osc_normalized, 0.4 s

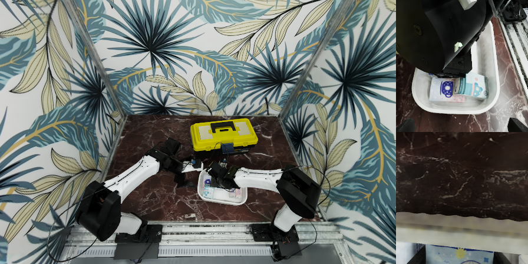R 236 -71 20, 36 6 -93, -10 -99 -10, 54. L 209 58 153, -10 -75 -66, -99 12 2, 88. Camera -109 59 880, 63 -2 -78, -1 -100 2

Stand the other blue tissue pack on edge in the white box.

[0.006, -0.001, 0.003, 0.000, 0.000, 0.000, -0.17, 0.000, 0.000, 0.000, 0.000, 0.000, 0.000, -0.95]
